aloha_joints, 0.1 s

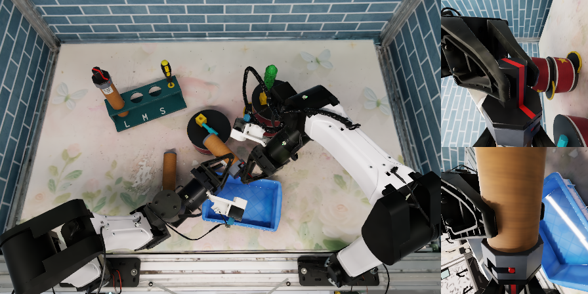R joints 26 100 82 -82 -48 -18, 202 -70 174, -43 63 -65, 43 -49 -76, 20. L joints -58 96 22 76 -12 90, 244 -28 172, 69 -72 4, 2 -3 -100, 37. Camera 10 -12 845, 37 1 -93, 0 -100 -1
[-1.019, 1.670, 0.390, 1.323, -0.217, 1.573, 0.39, 0.446, 1.741, 1.423, -1.425, -0.840, -0.313, 0.21]

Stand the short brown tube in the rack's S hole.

[-1.022, 1.686, 0.387, 1.370, -0.221, 1.575, 0.28, 0.436, 1.747, 1.421, -1.451, -0.882, -0.314, 0.14]
